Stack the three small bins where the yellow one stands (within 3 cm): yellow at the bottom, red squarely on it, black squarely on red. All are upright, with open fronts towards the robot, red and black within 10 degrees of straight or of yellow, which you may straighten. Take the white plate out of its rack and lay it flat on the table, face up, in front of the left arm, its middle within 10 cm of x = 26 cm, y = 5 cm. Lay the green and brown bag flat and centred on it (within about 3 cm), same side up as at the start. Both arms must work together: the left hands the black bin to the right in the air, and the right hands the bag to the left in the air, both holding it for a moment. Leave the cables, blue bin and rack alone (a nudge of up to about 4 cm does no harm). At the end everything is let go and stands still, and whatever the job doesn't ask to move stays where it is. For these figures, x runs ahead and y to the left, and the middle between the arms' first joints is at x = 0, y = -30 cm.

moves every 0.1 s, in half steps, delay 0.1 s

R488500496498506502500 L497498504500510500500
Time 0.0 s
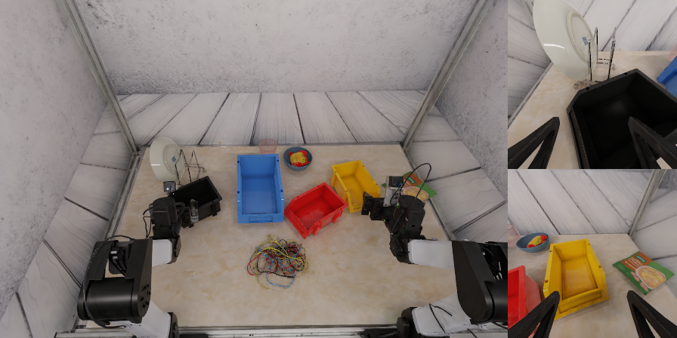C548 R602690389504530595600499496093 L435695386488546588599504511092

R475500490493514503500 L495496507498522500500
R466500486491520507493 L490492511498532500493
R468492483491526507493 L494488513498538502493
R480484485493532507493 L501486516498544502491
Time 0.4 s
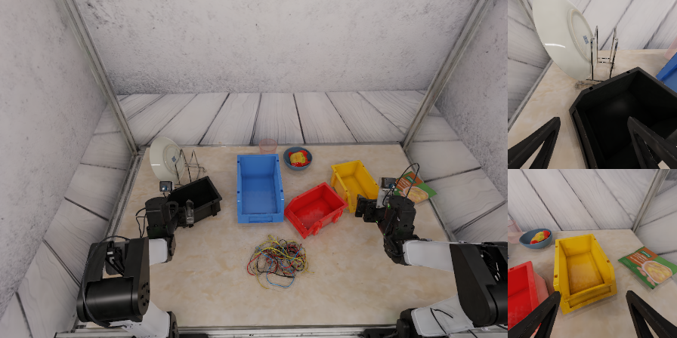C548 R595692386507536593600500493086 L431695387495547588600504504086

R484480487495534507500 L508488515498548502494
R484478489495534507495 L510490514496548499492
R484480487495534507500 L510490512496548499495
R484480487495536507494 L511490510496548499493
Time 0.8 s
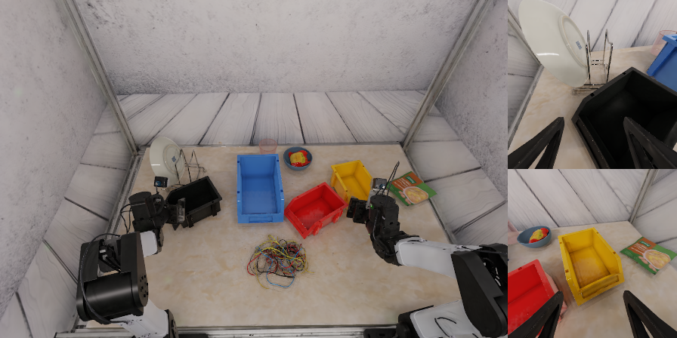C548 R589692384516541590598501482081 L430693390511549587599503486077

R482478485495536507500 L509490508496548499495
R483480483495536507495 L509492506496548499493
R483486481493536505500 L510492504496550497495
R485492479491536505495 L510494502496550497492
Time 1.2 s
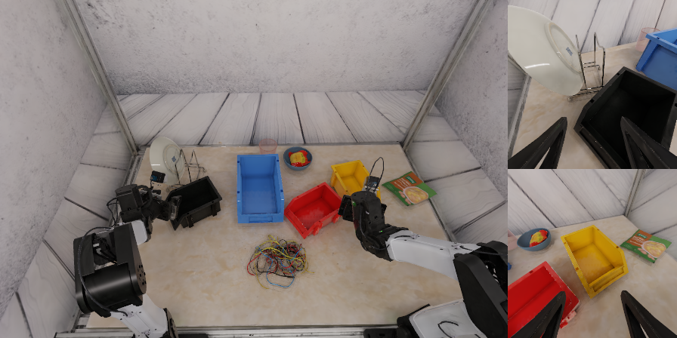C548 R583690383524544586595505470075 L429692393527550582594504467069

R483498479489536504500 L508494499496548497495
R484502477488536502494 L509494497497548495493
R484500475488536502500 L509492495497548495495
R484500473488534500495 L507492493495548493492
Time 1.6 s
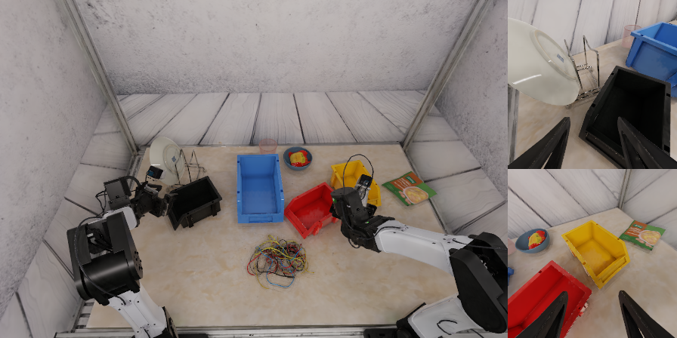C548 R577690381533550580591507459068 L428690396542552574586504449061

R486498471490534500500 L508492491495548493495
R487498469490534500495 L508494487493548493493
R485496469488534498500 L510494486493546491495
R485494469488534498494 L511494482493546491492
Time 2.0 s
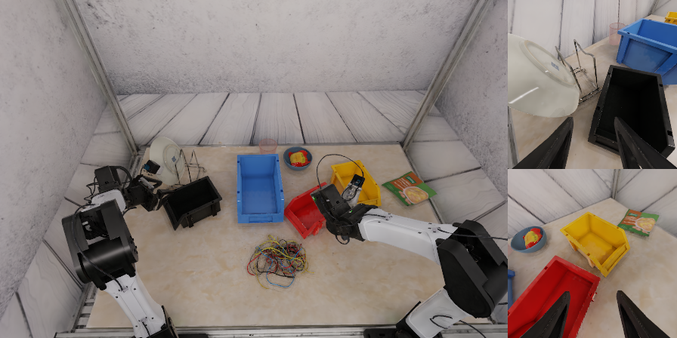C548 R571690379540556572584508447063 L426689399555554564574504433052

R487494467488532496500 L511494480492544489495
R489496466488532496495 L509492479492544487493
R490494464489532494500 L510490477492544487495
R487492465489530494495 L513490472492532485500
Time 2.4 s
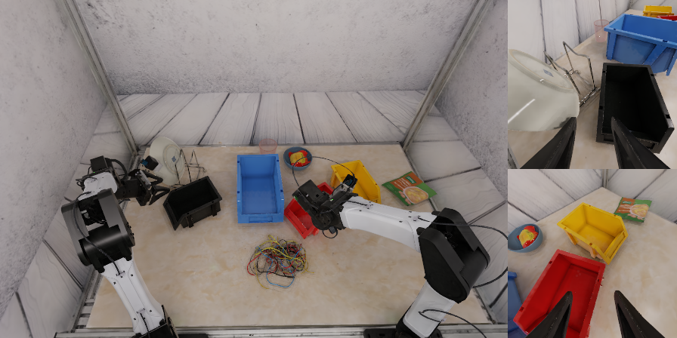C548 R565690377546562564576509436057 L425689402565556550558505419044

R487492465487530494500 L518490466492520485500
R488492464487528494494 L520490465493510483500
R486494461485528495500 L514486476495506483500
R488496460483526495494 L510486486496502485500
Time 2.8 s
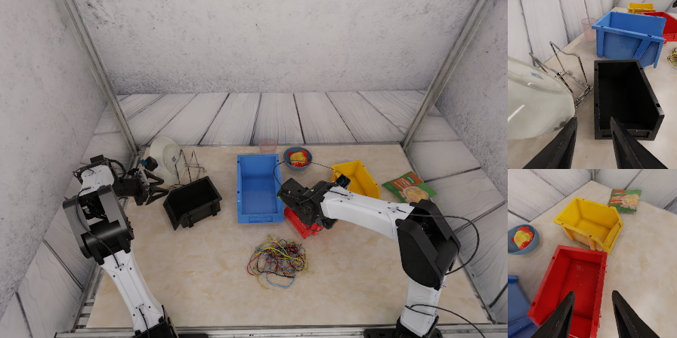C548 R559690375552565555567509426050 L426689399570557543552502414044

R492494462483524493500 L508486489498502486500
R498494463485520491500 L505488493498500488500
R506494466487514490500 L503492496499500492500
R507494469487510490500
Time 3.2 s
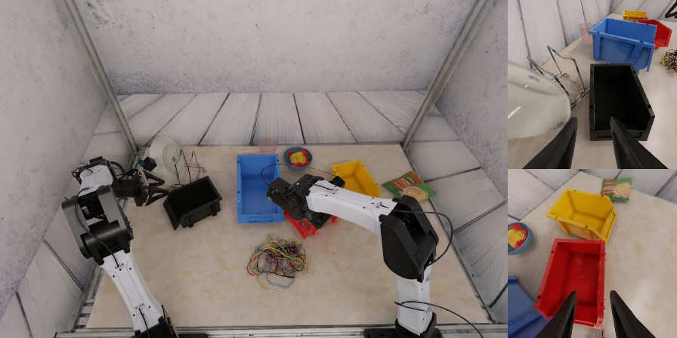C548 R555690373555569547559508420047 L427688398573554543551499414044

R505492472487510490500
R500492476487510490500
R500494476487508490500
R504494474488506488500
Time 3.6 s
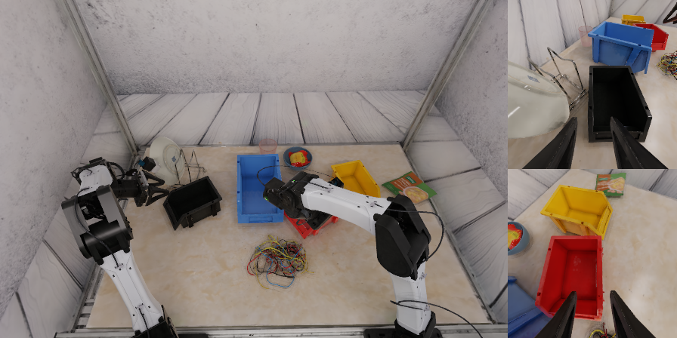C548 R553690372556571543555507417047 L427688398574553543551498414044

R508492477488506488500
R509492479490504488500
R511492482492502487500
R513492482492500487500
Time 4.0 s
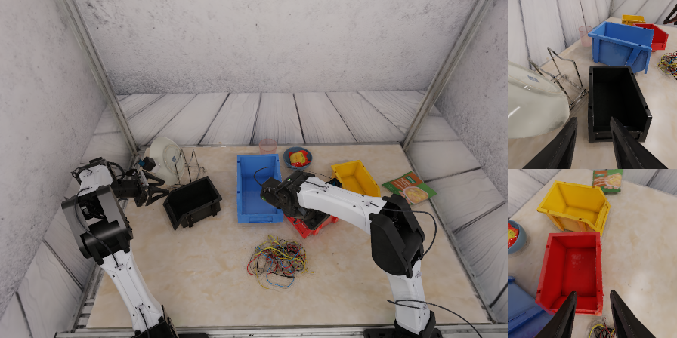C548 R552690371556572541553506415047 L427688398574553543551498414044

R513492484492500487500
R515492484492500487500
R515492484492500487500
R512492486492500487500
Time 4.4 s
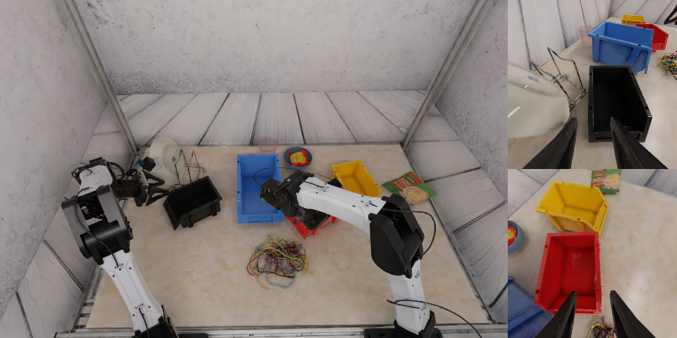C548 R553690370558571540553505415047 L427688398574553543551498414044

R512492490494498489500
R509494493497498491500
R509494497
R506496499
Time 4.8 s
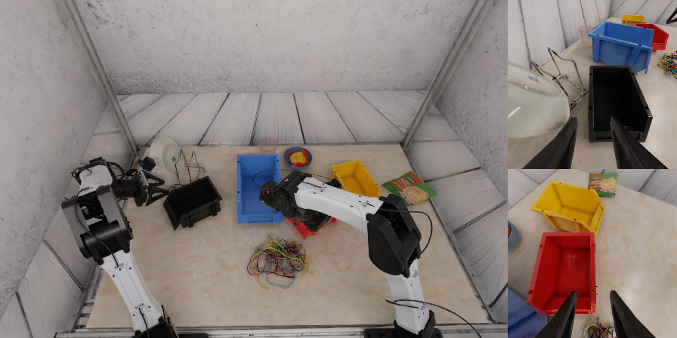C548 R553690369560571538553500415047 L427688398573553543551499414044

R504496501
hold
hold
hold
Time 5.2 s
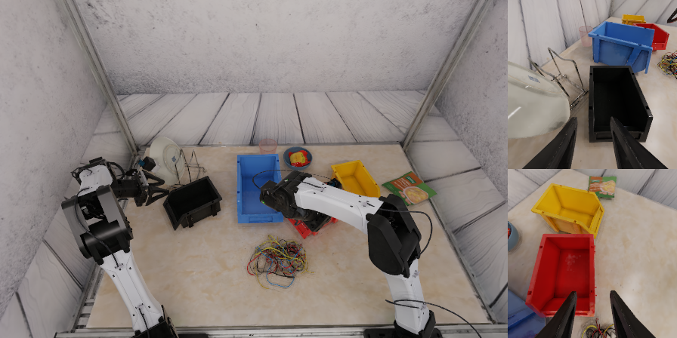C548 R554689369561570538553500415047 L427688398573553543551499414044

hold
hold
R514520510 L502524502
R527536521 L502546502
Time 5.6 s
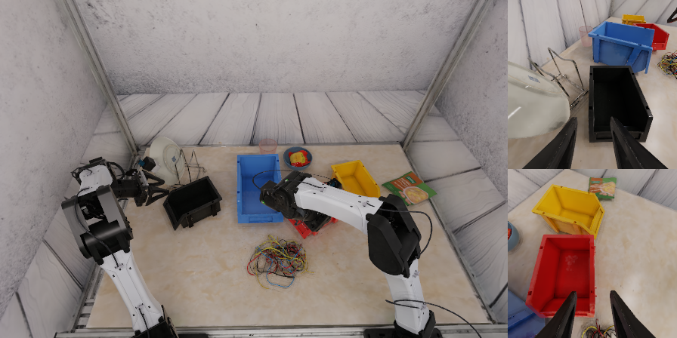C548 R554690368561569538553499415047 L427688398573553543551499414044

R525534522 L502548500
R519530530505502507500 L511556498
R513524533507500509500 L514552500
R511524530507500507500 L516546503
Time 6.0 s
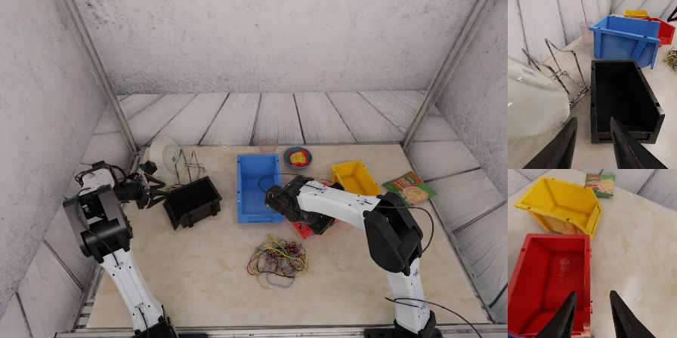C548 R559697370563569536553497415047 L427694399573553544551500414044

R508522526505498507500 L514542502
R504518525507498507500 L518536503
R503516521505498507500 L518532501
R503512521505500507500 L518530501
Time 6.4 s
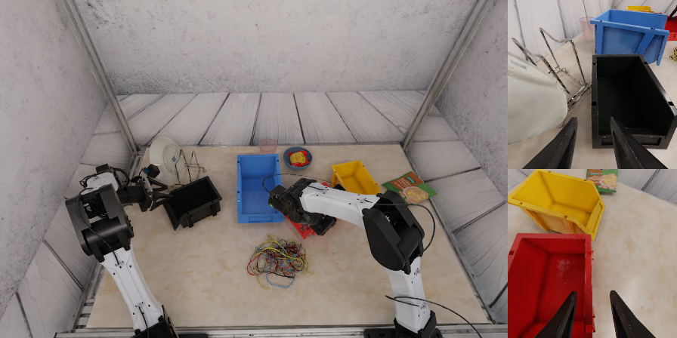C548 R561701371562569537553497415047 L428698400573553544552501414044

R503512519505500507500 L516530499494500497500
R505514519505500505500 L517532497494500497500
R506512515 L515528496494500497500
R502508514503500505500 L513522494494500497500
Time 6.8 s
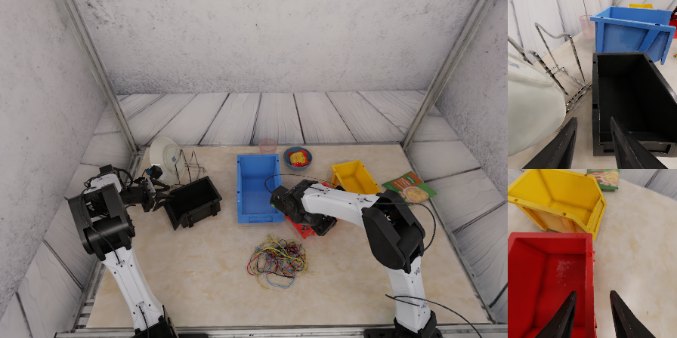C548 R561703372562569537553498415047 L429700401573552544552501414044

R502506514 L511518494494502497500
R500502514 L511516492494502497500
R500502512 L511514492494502497500
R500502510 L511512492
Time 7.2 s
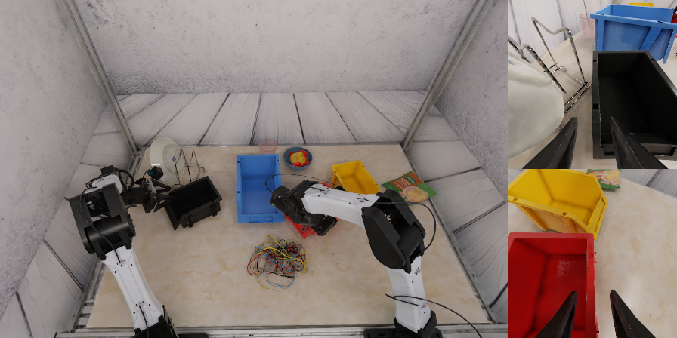C548 R562703373562569537553498415047 L429701401573552544552501414044

R500502510 L510508491
R501502508 L507508493
R499502506 L503506494
L503504496
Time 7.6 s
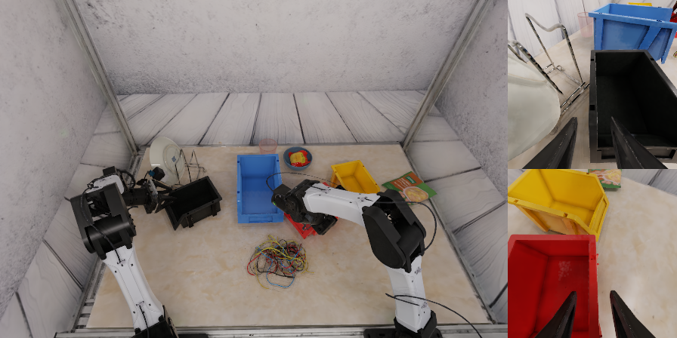C548 R562704374561570538553500415047 L430702401573553543551499414044

L503502496
hold
hold
hold
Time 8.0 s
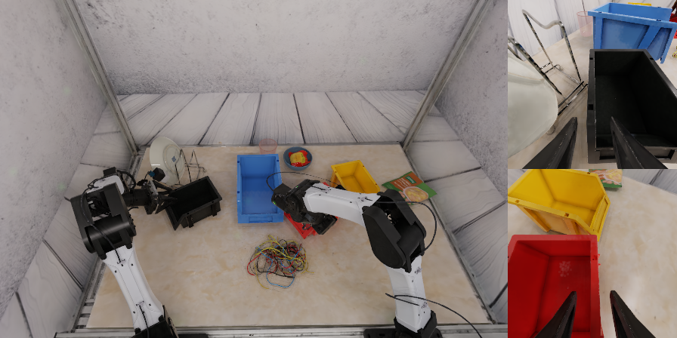C548 R562704374561570538553500415047 L430702400574553543551498414044

hold
R500500500500500500460 L502500500500500500460
R500500500500500500460 L502498500500500500460
R500500500500502500472 L504498503500500500478
R500500500500502500490 L506498503500502500492
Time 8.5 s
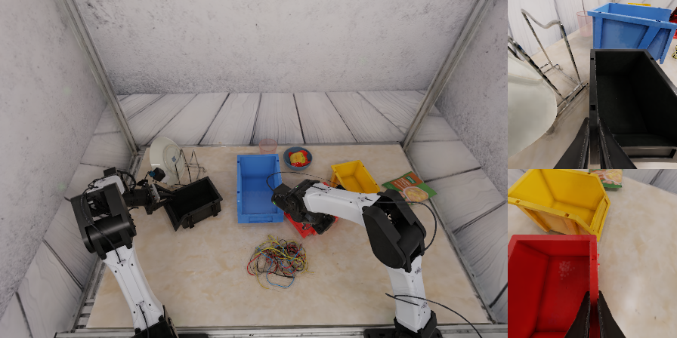C548 R562704374561570538553500415010 L430702400574553542551498414010

R509480485500510500490 L511468494500500500491
R515458472500516500490 L518438487502498502491
R524424467498516500491 L525398482502496502491
R530394468500512500491 L527358484502492500491
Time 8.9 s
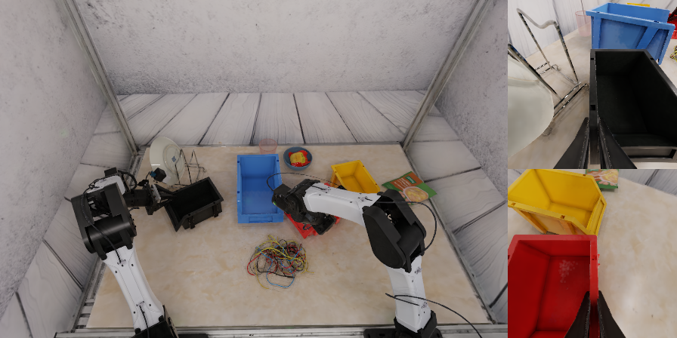C548 R563702372563569534550498413010 L433701398574554541551496414010

R534358481504504503491 L523324494506488501491
R526378490507502505491 L512360498506490499491
R531370495506498503491 L514360498504488499491
R535378498502490500491 L519370497504486499491
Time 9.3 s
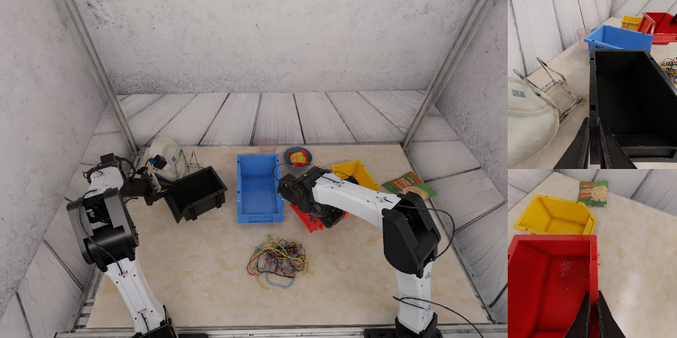C548 R566686371562570535548501412010 L436682397571554544554498416010

R538370500500484498491 L528364492504482499491
R541380509502480498491 L540372492508478499491
R540394515502476498491 L546390491508476499491
R539428523503470496491 L550430490507472497491
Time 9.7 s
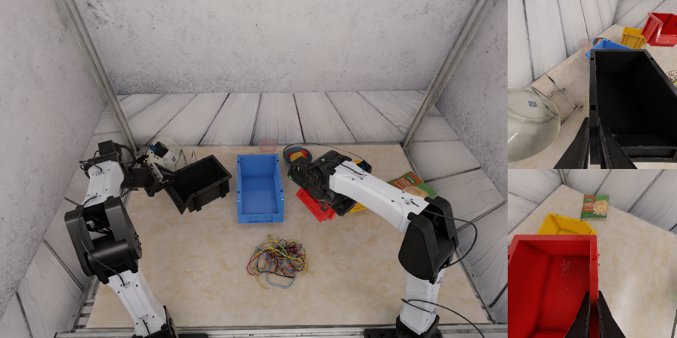C548 R571672372559572538554500416010 L442668394568555548560496420010

R533452532503466496491 L547456496508468499491
R528466539507464497491 L544466501510466500491
R523474546508464499491 L539456510516464503491
R516476551512464502491 L538444518522462504491
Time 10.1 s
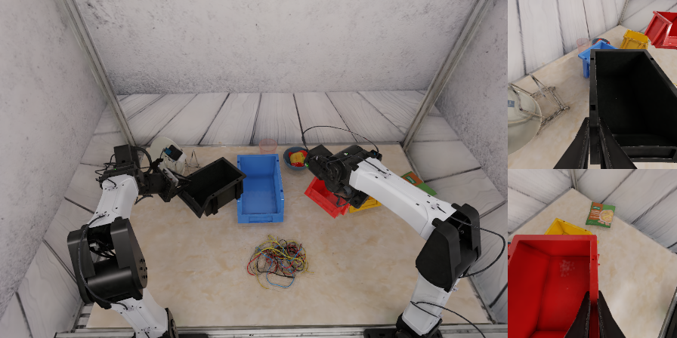C548 R578669375554572543566495425010 L453671389562559552569490428010

R513474555513462504491 L536440518524462504491
R509474554513462506491 L538440518524462502491
R507470554515462509491 L536440518524460502491
R505468558515462509491 L533440520524460502491
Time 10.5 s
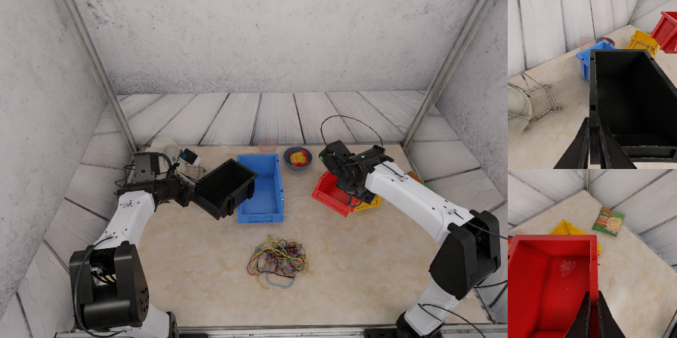C548 R583670380548572550577493436010 L462672386553561559578492438010

R505468558515460509491 L531438519526460500491
R502468559516460511491 L525438520526462500491
R502468559516460511491 L519440521527462498491
R500464561518460511491 L511440522525466498491
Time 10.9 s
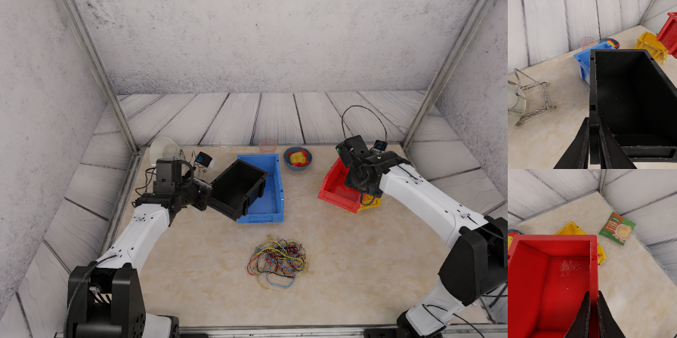C548 R587671385539574555586492449010 L470671384544562565585495447010

R500460563520458511491 L504440523525470498491
R498458562520458511491 L494440523523476496491
R498456562520458511491 L488440524523482496491
R498454562523458510491 L486440524523486496491
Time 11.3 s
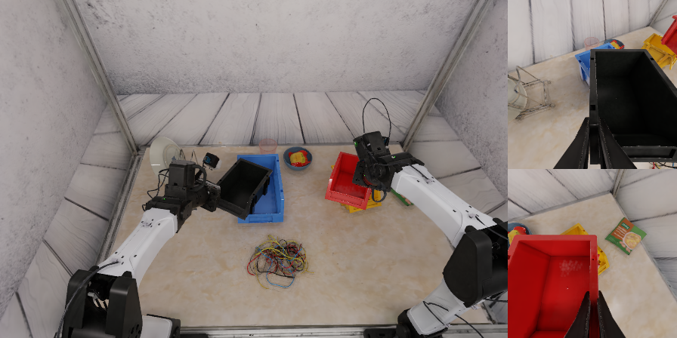C548 R591672391528576558593494464010 L473671384539562568588496454010

R496454562523458510491 L486440522525488496491
R498456562523456510491 L488440522525490496491
R497456564523456510491 L488440522525490496491
R497466570523454510491 L492444521523492496491
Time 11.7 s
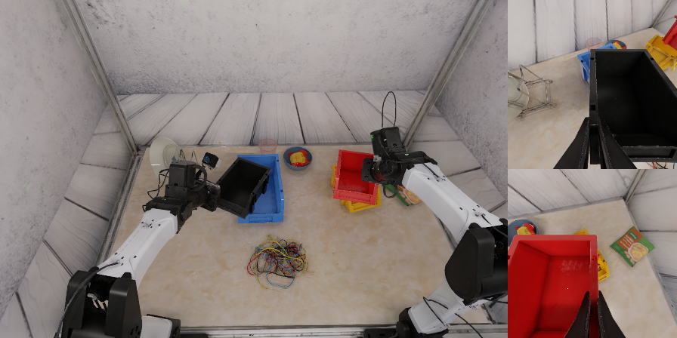C548 R595672395516577562598496479010 L471670384536561570590497456010

R496474576523452510491 L497450520521496495491
R492486584521450509491 L499464516517498497491
R490490584523450510491 L500476512511500498491
R485478579525456508491 L499486508
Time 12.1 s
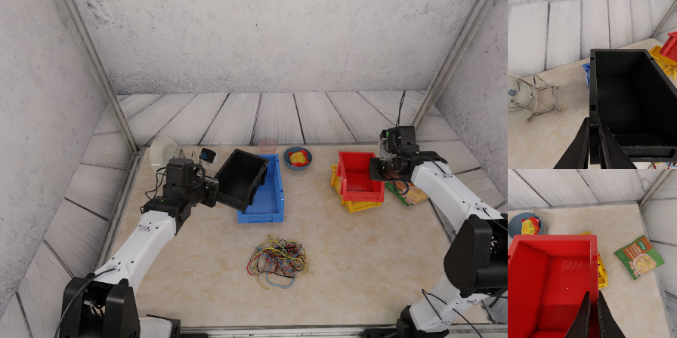C548 R599678401503579561600499496010 L471665386536555576591499458010

R482466574529460509491 L499494504
R480456570529466507491 L500496502
R483454568529470507491
R484456562527474507491
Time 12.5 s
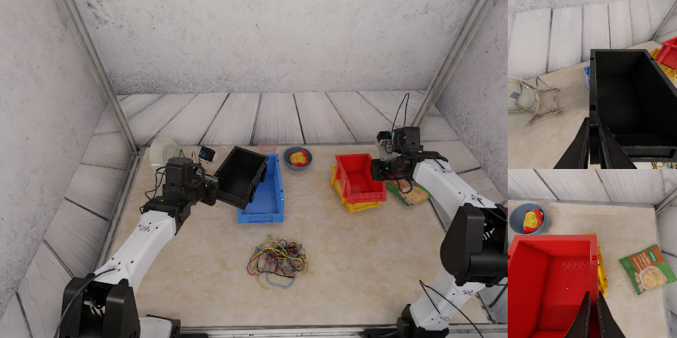C548 R599681405494579561599500510010 L471664386536554576591499458010

R487458557527478509491
R489460555525480508491
R489462555525480508491
R488460551523482506491
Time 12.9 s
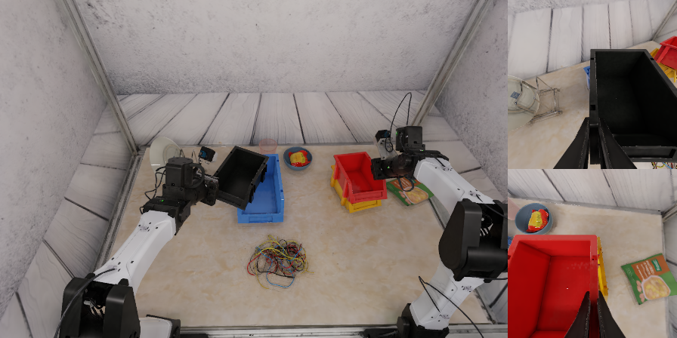C548 R600682407488578562599502517010 L471664386536554576591499458010

R488462547523484506491
R487462544521486506491
R487462542521488506491
R487462540521490506491
